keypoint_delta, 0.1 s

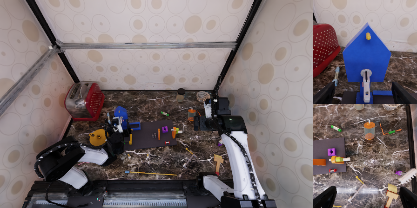R 250 618 379, 0 85 52, 100 0 0, 95. L -218 728 454, -12 10 99, 99 -1 12, 86. Camera 885, 0 77 64, 100 0 0

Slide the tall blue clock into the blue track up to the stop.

R500500500500501500500501500 L499481487503546494494535492
